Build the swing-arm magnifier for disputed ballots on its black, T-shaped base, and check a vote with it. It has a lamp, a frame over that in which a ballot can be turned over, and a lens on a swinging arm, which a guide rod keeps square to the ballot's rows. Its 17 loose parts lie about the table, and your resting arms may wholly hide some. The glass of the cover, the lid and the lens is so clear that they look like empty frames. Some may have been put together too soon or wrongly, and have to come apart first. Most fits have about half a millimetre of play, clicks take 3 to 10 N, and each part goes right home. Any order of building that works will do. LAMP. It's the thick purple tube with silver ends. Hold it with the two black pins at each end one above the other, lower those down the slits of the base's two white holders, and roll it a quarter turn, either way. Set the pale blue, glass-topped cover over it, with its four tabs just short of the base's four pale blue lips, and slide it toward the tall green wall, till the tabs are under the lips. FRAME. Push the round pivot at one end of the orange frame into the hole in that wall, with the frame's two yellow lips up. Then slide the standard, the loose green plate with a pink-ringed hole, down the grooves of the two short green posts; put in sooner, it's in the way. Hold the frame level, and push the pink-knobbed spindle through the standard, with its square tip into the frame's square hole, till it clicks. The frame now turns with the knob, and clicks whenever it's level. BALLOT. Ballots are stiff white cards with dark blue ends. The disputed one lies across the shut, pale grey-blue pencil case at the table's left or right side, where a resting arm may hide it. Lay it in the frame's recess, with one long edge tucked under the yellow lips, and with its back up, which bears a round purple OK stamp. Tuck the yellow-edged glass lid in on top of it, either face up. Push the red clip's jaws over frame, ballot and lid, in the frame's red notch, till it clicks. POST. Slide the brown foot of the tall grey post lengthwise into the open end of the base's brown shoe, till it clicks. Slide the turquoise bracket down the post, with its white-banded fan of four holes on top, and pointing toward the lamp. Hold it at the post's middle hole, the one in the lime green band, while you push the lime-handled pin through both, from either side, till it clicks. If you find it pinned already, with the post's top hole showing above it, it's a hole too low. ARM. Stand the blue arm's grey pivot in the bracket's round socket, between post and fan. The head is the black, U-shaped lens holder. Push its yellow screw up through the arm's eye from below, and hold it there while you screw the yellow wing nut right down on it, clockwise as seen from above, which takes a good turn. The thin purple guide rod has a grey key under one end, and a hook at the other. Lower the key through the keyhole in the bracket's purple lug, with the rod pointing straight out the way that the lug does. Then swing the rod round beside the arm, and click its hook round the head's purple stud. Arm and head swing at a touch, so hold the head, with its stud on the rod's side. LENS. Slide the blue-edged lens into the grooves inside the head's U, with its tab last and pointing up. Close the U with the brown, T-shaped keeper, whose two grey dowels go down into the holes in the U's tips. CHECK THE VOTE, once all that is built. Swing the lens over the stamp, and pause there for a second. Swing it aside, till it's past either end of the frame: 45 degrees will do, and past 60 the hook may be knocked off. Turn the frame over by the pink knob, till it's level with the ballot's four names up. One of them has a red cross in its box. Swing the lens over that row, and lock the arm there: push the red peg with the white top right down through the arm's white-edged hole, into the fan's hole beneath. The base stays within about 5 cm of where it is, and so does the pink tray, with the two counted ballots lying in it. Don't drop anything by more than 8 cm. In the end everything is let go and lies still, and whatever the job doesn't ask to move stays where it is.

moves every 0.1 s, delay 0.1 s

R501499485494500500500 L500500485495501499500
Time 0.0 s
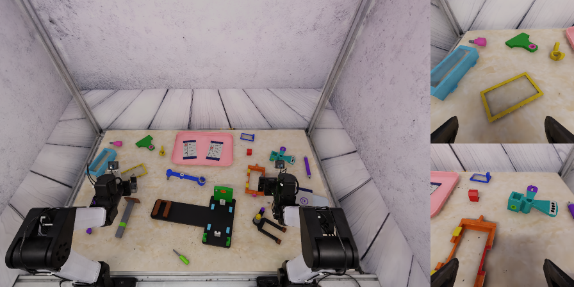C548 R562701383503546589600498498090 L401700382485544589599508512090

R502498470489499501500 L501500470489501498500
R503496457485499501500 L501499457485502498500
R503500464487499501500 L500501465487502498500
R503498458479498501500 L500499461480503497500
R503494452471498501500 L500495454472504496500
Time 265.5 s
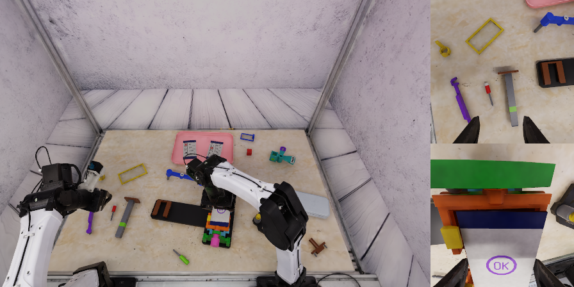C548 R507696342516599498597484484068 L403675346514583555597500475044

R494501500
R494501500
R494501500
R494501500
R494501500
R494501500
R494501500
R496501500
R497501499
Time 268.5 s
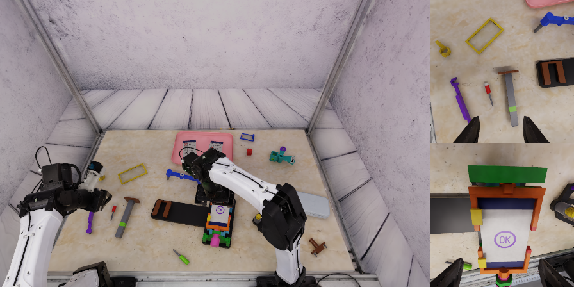C548 R503688343513599500598487485079 L403675346514583555597500475044

R502503497
R502503497
R501503497
R501503498
R501503498
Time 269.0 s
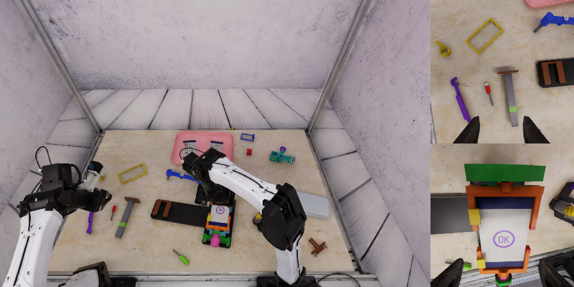C548 R504688343514599499598486484079 L403675346514583555597500475044

R500502499
hold
hold
hold
R506489502500499502500 L499505514497505504540
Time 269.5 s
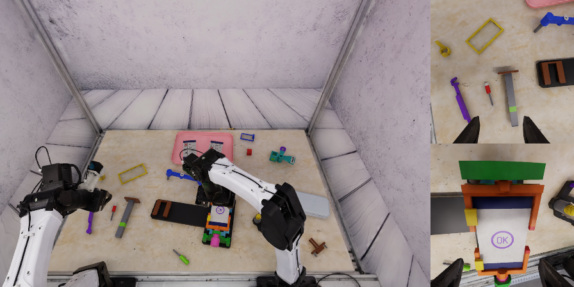C548 R504689342515599498598485484079 L403675346514583555597500475044

R513478503500498504500 L497509527494511508540
R523474508502495509500 L496515538492515510527
R530470514506491515500 L495520542492517511506
R528471514508490517500 L496519535495515510500
R529476511510487518500 L497516534496516510500
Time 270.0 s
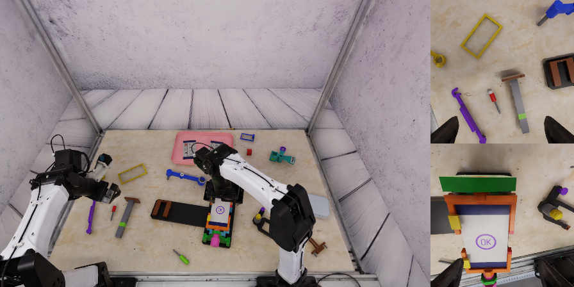C548 R513685345510599498598490484079 L402680356515589543593502463089

R528483509512485518500 L498517534495516509500
R529487507512484517500 L499520534494516509500
R530486509516484517500 L499524532492516508500
R529485511520483516500 L500525529490517508500
R526488510520483514500 L500523525490516507500
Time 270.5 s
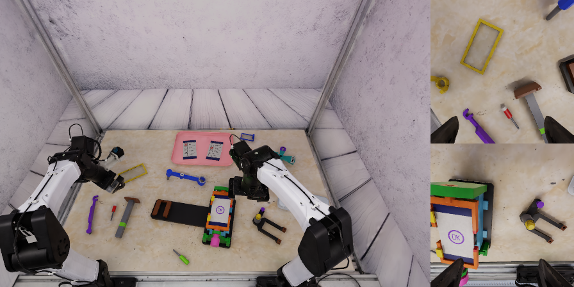C548 R530681345495600507600506494079 L402687370514593534584507446089

R527487511522482511500 L501526524488517507500
R528486513524482509500 L501528523487519506500
R523487512523484507500 L501526519487517505500
R524485512523485504500 L502528519487517505500
R525485512524485502500 L502528519487517505500
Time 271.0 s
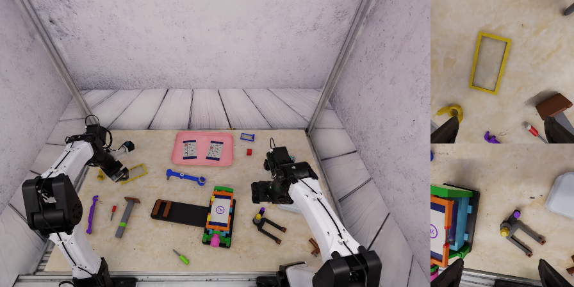C548 R546680345485596523599514506079 L401695385513597523571507430089

R524486512522487501500 L503526517488516504500
R523486510522488498500 L503529513488515503500
R518484510521488497500 L503528506488513503500
R516485510520489497500 L503527504489512503500
R514485510518491497500 L504525502490511502500
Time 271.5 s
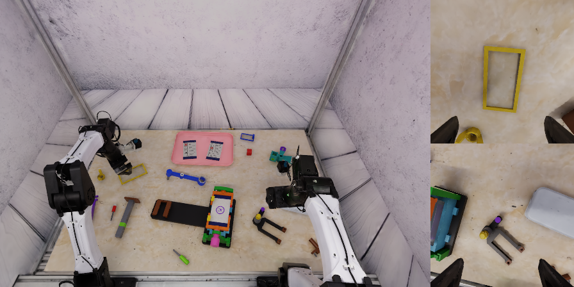C548 R558679344485592537598510515079 L400702397511598515559506419089

R508486511516491498500 L504521497491508501500
R506486510515492498500 L503519494492506501500
R505486510514493498500 L503517492493504500500
R505486509514494498500 L503517492494502500500
R505486509513494498500 L503518493495502499500
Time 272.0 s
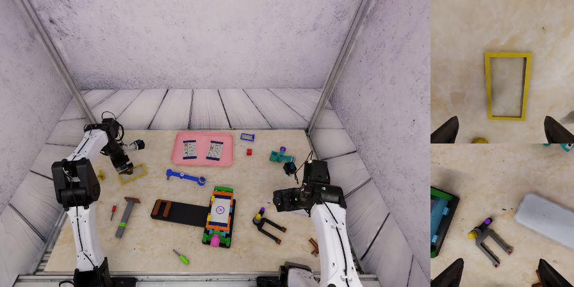C548 R563679344486589544598505520079 L401706400510599512553505415089

R505486508513494498500 L503519495495501499500
R505486508513494498500 L503521494495501499500
R504486508513495498500 L503521493495501499500
R501486509512495499500 L504520492494501499500
R498486510511495499500 L504519491494501499500
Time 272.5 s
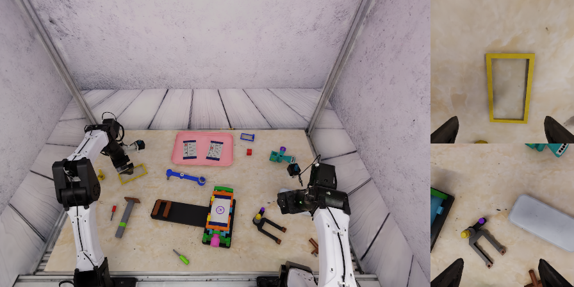C548 R566678343488587548598502521079 L401707400510599513553505415089

R497487511510496500500 L504517491494501499500
R497488510509496500500 L504517491494501499500
R497488510509496500500 L504517490493501499500
R497488510509496500500 L504515491494501499500
R498489509508497500500 L503510493496501499500
